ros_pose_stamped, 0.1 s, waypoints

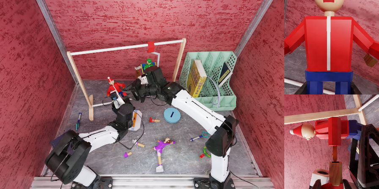R 356 142 324, 24 87 -44, -19 -40 -90, 25. L 398 180 237, 96 26 -7, 26 -90 35, 50. Camera -119 73 890, 63 -1 -77, 0 -100 2
right_pose: {position: {x: 0.3563, y: 0.1423, z: 0.3244}, orientation: {x: -0.836, y: 0.143, z: -0.051, w: 0.527}}
right_gripper: {position: 0.0255}
left_pose: {position: {x: 0.3985, y: 0.1803, z: 0.2373}, orientation: {x: 0.697, y: 0.224, z: 0.681, w: 0.035}}
left_gripper: {position: 0.0501}

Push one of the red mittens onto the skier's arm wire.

right_pose: {position: {x: 0.3601, y: 0.1434, z: 0.3255}, orientation: {x: -0.833, y: 0.144, z: -0.051, w: 0.531}}
right_gripper: {position: 0.0000}
left_pose: {position: {x: 0.3988, y: 0.1796, z: 0.2375}, orientation: {x: 0.699, y: 0.222, z: 0.679, w: 0.037}}
left_gripper: {position: 0.0077}
